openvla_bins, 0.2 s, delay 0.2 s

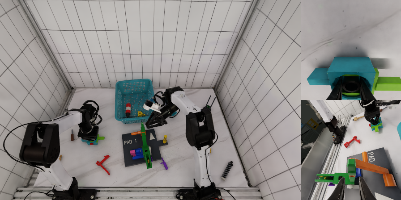R -10 131 811, -79 61 5, -19 -32 93, 22. L -347 230 922, -4 66 75, 100 -1 6, 25. Camera 886, 0 -65 -76

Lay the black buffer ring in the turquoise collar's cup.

128 128 128 128 128 128 59 128 129 129 128 128 128 37
